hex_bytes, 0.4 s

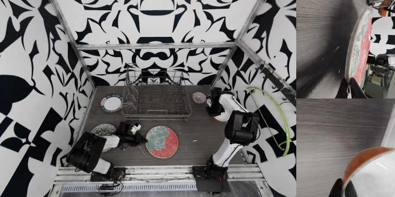R 472 788 475, 24 97 3, 96 -25 10, 4. L -20 840 306, 88 48 3, 48 -88 0, 4. Camera 885, 0 78 63, 100 0 0

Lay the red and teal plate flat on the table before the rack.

800800800800800800FFF86076D84583D87C840FFF
